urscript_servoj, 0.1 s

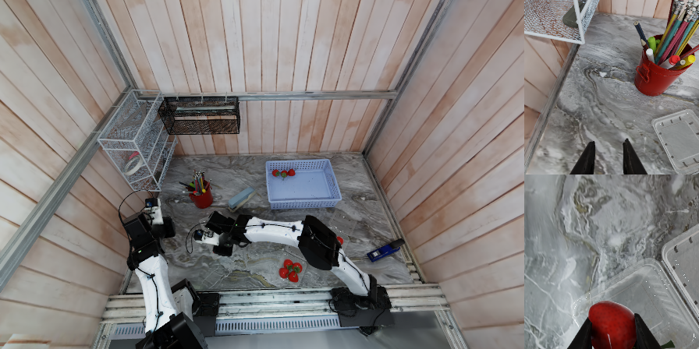R joints 68 133 107 -36 -8 -15, 192 221 56, 5 48 -88, 100 -10 0, 34. L joints 33 47 32 -23 19 13, 261 408 172, 80 13 -59, 16 -99 0, 26. Camera -125 51 900, 63 -2 -78, -3 -100 -1
servoj([1.1882, 2.3252, 1.8729, -0.6229, -0.1312, -0.2619]) # right
rq_move(162) # right
servoj([0.5707, 0.8197, 0.5551, -0.3975, 0.3361, 0.2340]) # left
rq_move(185) # left

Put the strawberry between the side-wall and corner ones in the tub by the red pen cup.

servoj([1.1911, 2.3326, 1.8311, -0.5657, -0.1285, -0.2559]) # right
rq_move(171) # right
rq_move(188) # left
